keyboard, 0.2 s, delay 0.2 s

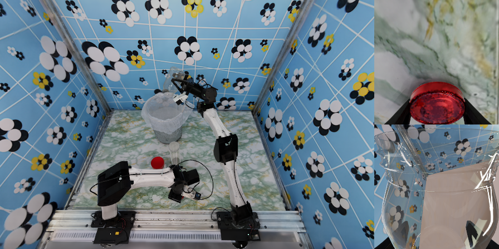R -60 433 642, -87 -48 13, 1 -28 -96, 74. L -46 873 233, -1 100 0, -33 0 -95, 62. Camera 887, 0 78 63, 100 0 0

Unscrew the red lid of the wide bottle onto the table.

R> d33 f12 w12 k15 q1 j5 x19 L> r10 z30
